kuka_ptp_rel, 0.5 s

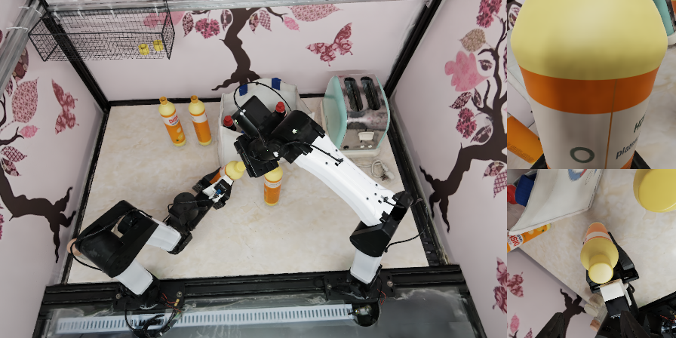R joints 49 102 121 -78 0 109, 271 7 304, 32 38 -87, -79 -40 -47, 46. L joints -36 95 17 74 -2 29, 319 76 134, 82 -57 -9, -53 -68 -50, 46. Camera -136 -8 962, 50 -1 -87, -4 -100 -2

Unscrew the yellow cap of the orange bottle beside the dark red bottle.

R: PTP_REL {A1 0.06, A2 0.08, A3 0.30, A4 -0.30, A5 0.11, A6 -0.04}
R: GRIP(46.4)
L: PTP_REL {A1 -0.01, A2 -0.12, A3 0.05, A4 -0.26, A5 -0.05, A6 -0.06}
L: GRIP(1.7)
